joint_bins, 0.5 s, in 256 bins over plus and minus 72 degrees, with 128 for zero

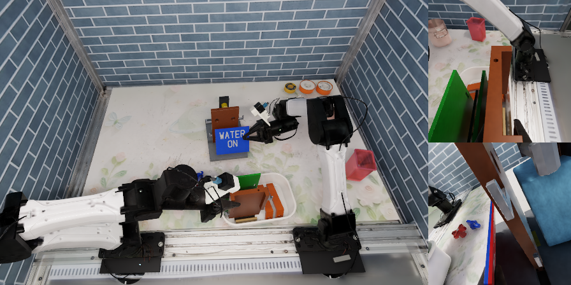R joints 9 138 93 -64 -80 -79, 371 -86 74, -20 97 -16, 86 9 -51, 4. L joints -74 51 33 -8 8 4, 64 -12 212, 10 -90 -43, -99 -11 -1, 24. Camera -179 35 836, 57 0 -82, -3 -100 -2

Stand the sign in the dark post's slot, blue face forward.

128 106 144 101 129 130 0 128 128 128 128 128 128 0
